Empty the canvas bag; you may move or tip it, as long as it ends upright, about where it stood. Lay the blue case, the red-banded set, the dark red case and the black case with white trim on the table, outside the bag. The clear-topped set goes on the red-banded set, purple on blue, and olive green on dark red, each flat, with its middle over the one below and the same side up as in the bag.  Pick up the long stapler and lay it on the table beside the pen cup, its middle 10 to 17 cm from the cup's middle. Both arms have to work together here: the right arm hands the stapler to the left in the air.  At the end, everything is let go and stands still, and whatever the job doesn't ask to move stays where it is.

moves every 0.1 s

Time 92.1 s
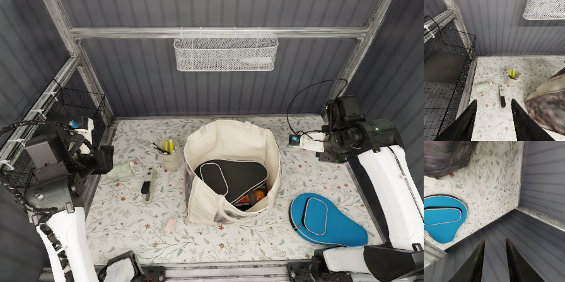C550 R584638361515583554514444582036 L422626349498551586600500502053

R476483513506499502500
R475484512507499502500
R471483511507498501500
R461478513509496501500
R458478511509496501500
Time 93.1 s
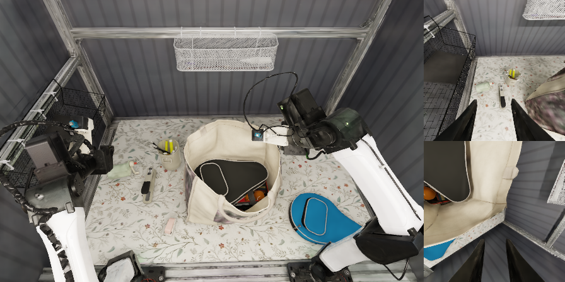C550 R555627363504575565502434575036 L422626349498551586600500502053

R471491501506500500500
R471491501505500500500
R468490500506499500500
R457489498506497500500
R467493500505498500500
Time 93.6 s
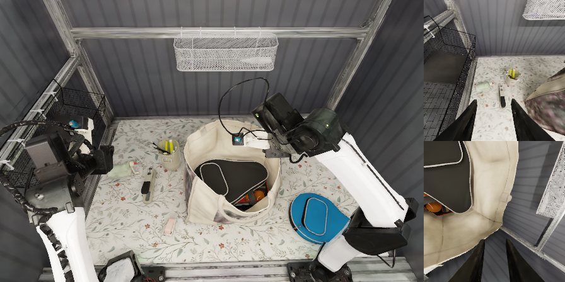C550 R539624360500572569496431572036 L422626349498551586600500502053

R468496500504499500500
R466497499504499499500
R464496499504498500500
R469507501500499498500
R478517503496500496500
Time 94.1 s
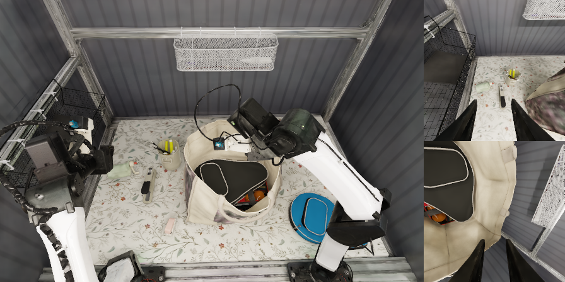C550 R528625358499572569491431572036 L422626349498551586600500502053

R489529506491501495500
R495538507487502494500
R498533505488502496500
R501538506486502496500
R502543506484502495500
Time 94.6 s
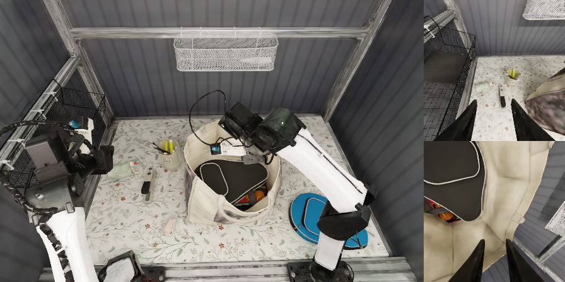C550 R528634359506579561488440579036 L422626349498551586600500502053

R502540505486501496500
R502542505485501496500
R503544504484500495500
R501537505486500497500
R501539505486500496500
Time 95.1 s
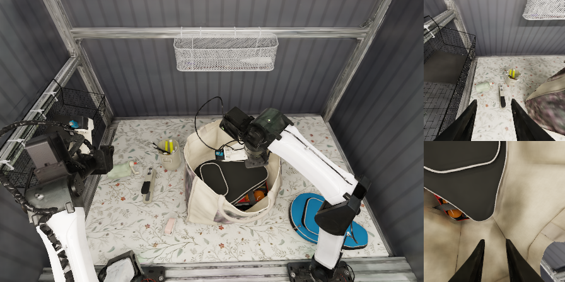C550 R533648361515588544488457590036 L422626349498551586600500502053

R500539504486500496500
R501538503486499496500
R499530504490499498500
R499526503491499498500
R498522503492499499500
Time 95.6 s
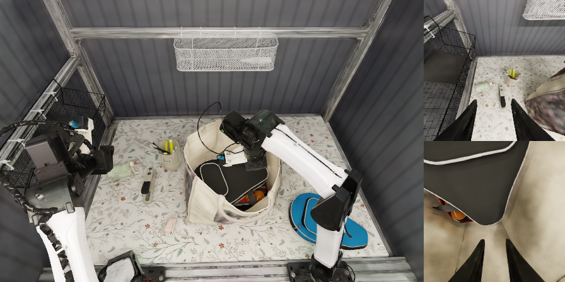C550 R536659361520593531489470595036 L422626349498551586600500502053

R498523503492499498500
R499523503492499498500
R498521502493499498500
R498517502494498499500
R498517502495498499500
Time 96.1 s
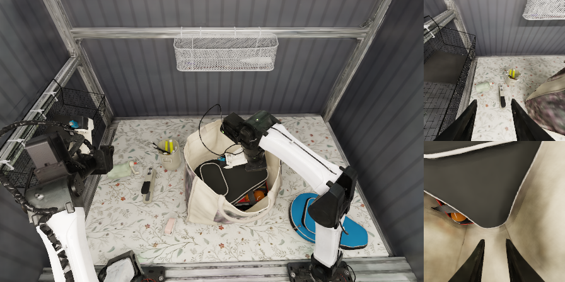C550 R537663362522594526489476596036 L422626349498551586600500502053

R498518502494499499500
R498518503494499499500
R497516503495499499500
R497513502496498499500
R497511501497498499500
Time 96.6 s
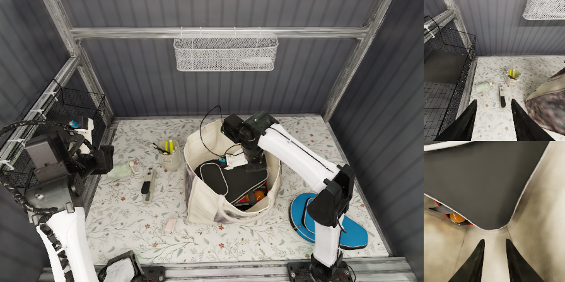C550 R538666362524594523489479597036 L422626349498551586600500502053

R496510501497498499500
R496510501497499500500
R496509501497499500500
R497508501
R498506501
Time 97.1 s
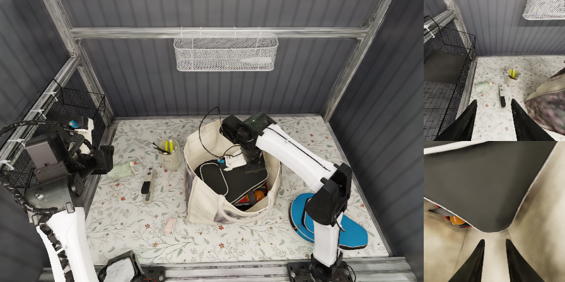C550 R537668362524595521488481597036 L422626349498551586600500502053

R499503501
hold
hold
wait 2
R504510503496500500500
R508520505492500500500
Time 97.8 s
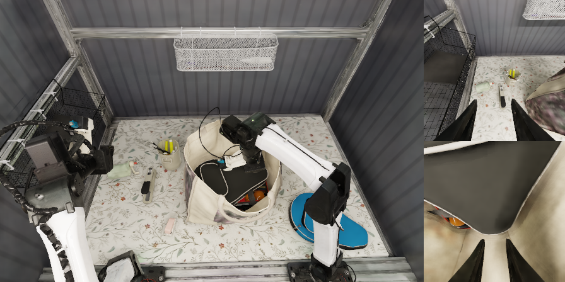C550 R537669363523595520488482598036 L422626349498551586600500502053

R509526506490500499500
R507528505491499499500
R501522502494499500500
R499517500497499500500
R498510500
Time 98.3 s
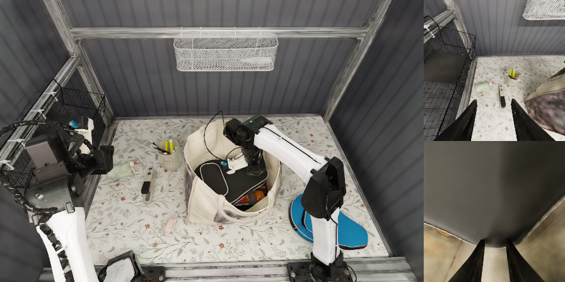C550 R540679365526596510489493599036 L422626349498551586600500502053

R498508500
R498504499
R497503498
R495501495
R493501493
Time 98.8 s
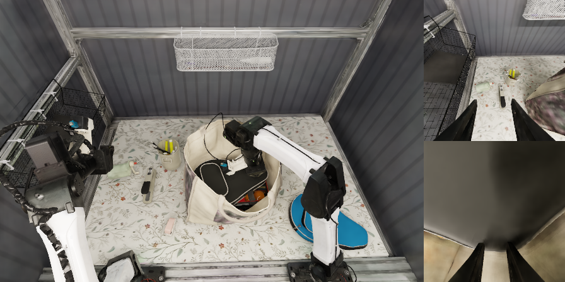C550 R540680365526596509489493599036 L422626349498551586600500502053

R491500490500500501500
R488500486500500502500
R486500485
R486500484
R487499485499500503500
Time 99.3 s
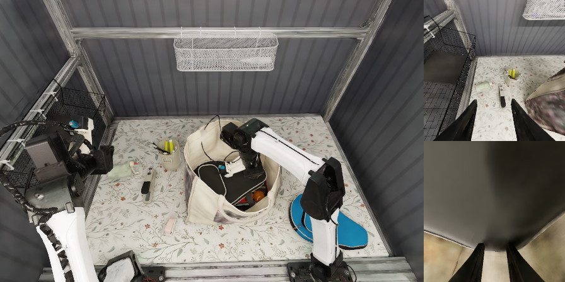C550 R538681363526596510488493599036 L422626349498551586600500502053

R489499486499500503500
R491496488499501503500
R492493489499501503500
R493489490499501503500
R493486490499500503500
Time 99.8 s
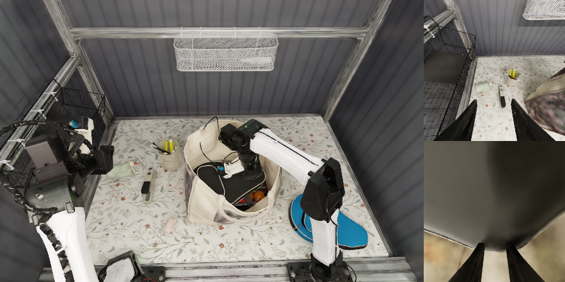C550 R537681362526596510488493599036 L422626349498551586600500502053

R495484491499500503500
R498484493
R504486495500501500521
R509488497501501499521
R513490498501501498531
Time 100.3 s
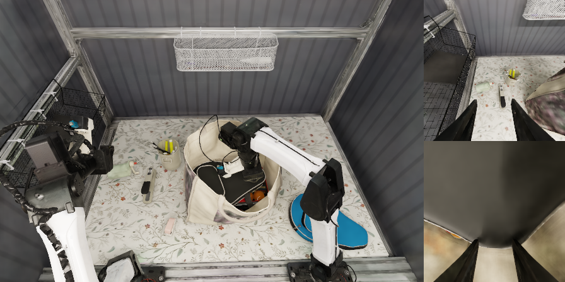C550 R537679361525596509488494599056 L422626349498551586600500502053

R514490499502500498520
R515490499502500498510
R512489498
R512487500503499499519
R513487501504499498519
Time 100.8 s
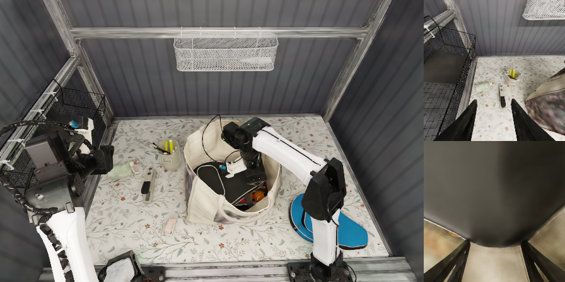C550 R539679361526596507488496599088 L422626349498551586600500502053

R514488501504500498511
R513488502504500498500
R513488503505500499500
R511488503505500499500
R510488503505500499500
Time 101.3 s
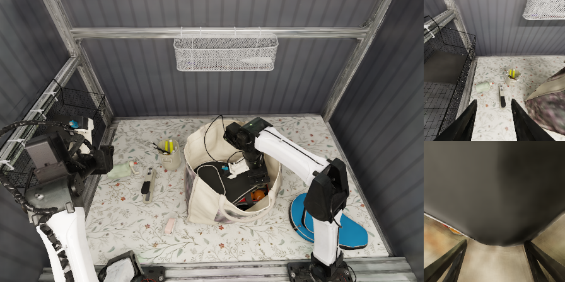C550 R541679360527596507488496599093 L422626349498551586600500502053

R508488504505500499500
R507488503505500499500
R507489503505500499500
R507489503504500499500
R505492502503500500500
R502496501
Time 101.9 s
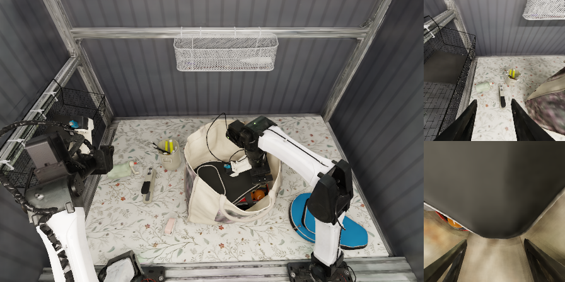C550 R543676361528596510488493599094 L422626349498551586600500502053

hold
hold
hold
R497501502500500500485
R496501504500500500485
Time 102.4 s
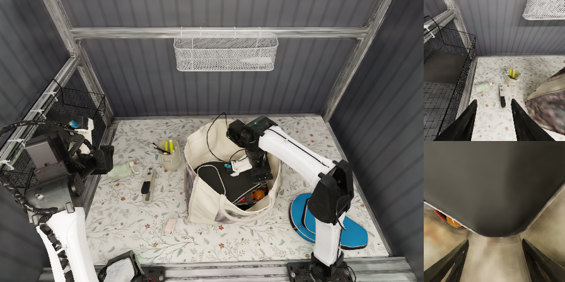C550 R544676362528595512488492599084 L422626349498551586600500502053

R493501505499500501476
R490502506498500502484
R490505506497500501475
R490509504495500500483
R491513502494500499479
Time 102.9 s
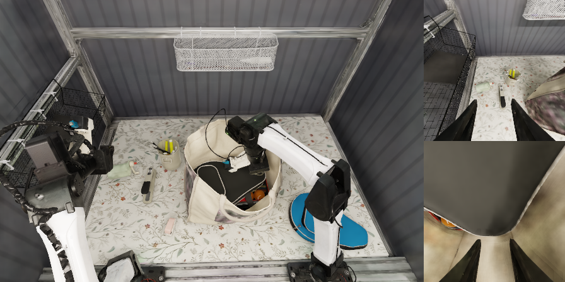C550 R542674365527595514488489599045 L422626349498551586600500502053

R492514501494500498487
R493516499495500498493
R494517499495500497500
R495517498496500497500
R495518499496501497500
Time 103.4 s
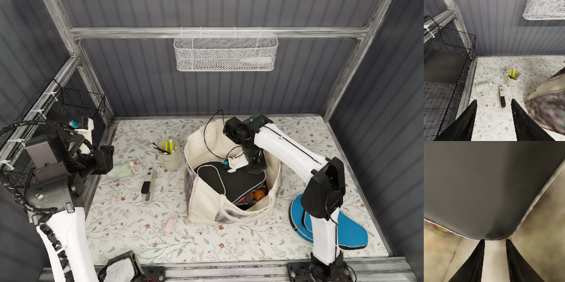C550 R541677366529595513488490599036 L422626349498551586600500502053

R495517497496501498500
R495516495496501498500
R494515491496501499500
R492514488496501501500
R490512485496500502500
